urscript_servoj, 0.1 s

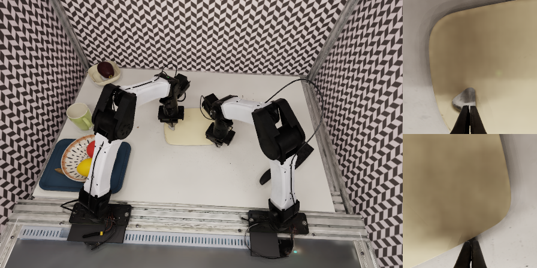R joints 34 116 77 -52 -2 60, 299 -101 14, -2 0 -100, -44 -90 0, 0. L joints -29 130 103 -62 -1 -31, 385 97 22, 1 0 -100, 4 -100 0, 0. Camera -193 -28 844, 55 0 -84, 4 -100 3
servoj([0.5955, 2.0159, 1.3432, -0.9011, -0.0287, 1.0400]) # right
rq_move(255) # right
servoj([-0.5036, 2.2671, 1.7897, -1.0789, -0.0125, -0.5354]) # left
rq_move(255) # left

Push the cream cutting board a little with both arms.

servoj([0.5855, 1.8508, 1.2963, -0.9970, 0.0186, 1.0789]) # right
servoj([-0.4986, 2.1502, 1.7117, -1.0377, -0.0270, -0.5193]) # left
